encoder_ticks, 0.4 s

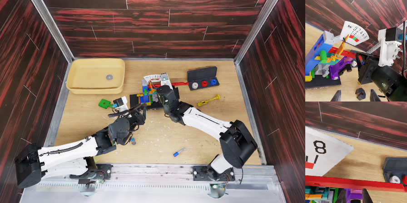R joints 43 90 59 2 38 7, 390 -71 207, 92 4 -39, 12 -98 19, 20. L joints -63 60 32 18 -36 -49, 248 48 254, 89 -43 -14, -22 -69 69, 35. Camera -137 -15 981, 49 2 -87, 2 -100 -1
2541,3076,2719,2076,2479,2126,20,1331,2736,2418,2257,1633,1486,35

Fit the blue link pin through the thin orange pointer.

2541,3076,2719,2076,2479,2126,20,1248,2744,2404,2179,1654,1555,36
